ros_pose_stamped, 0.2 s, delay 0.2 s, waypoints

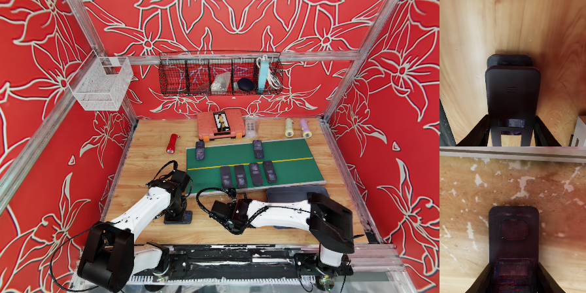R 169 19 26, 34 3 -94, 13 -99 2, 47. L 175 252 41, 0 4 -100, 100 0 0, 47. Camera -99 63 864, 61 2 -79, 0 -100 -2
right_pose: {position: {x: 0.1687, y: 0.0189, z: 0.0264}, orientation: {x: -0.983, y: -0.067, z: -0.173, w: 0.004}}
right_gripper: {position: 0.0472}
left_pose: {position: {x: 0.1751, y: 0.2518, z: 0.0410}, orientation: {x: -0.709, y: -0.705, z: -0.014, w: 0.017}}
left_gripper: {position: 0.0468}

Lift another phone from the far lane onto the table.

right_pose: {position: {x: 0.1687, y: 0.0189, z: 0.0264}, orientation: {x: -0.983, y: -0.068, z: -0.172, w: 0.004}}
right_gripper: {position: 0.0031}
left_pose: {position: {x: 0.1701, y: 0.2542, z: 0.0209}, orientation: {x: -0.702, y: -0.712, z: -0.007, w: 0.023}}
left_gripper: {position: 0.0025}
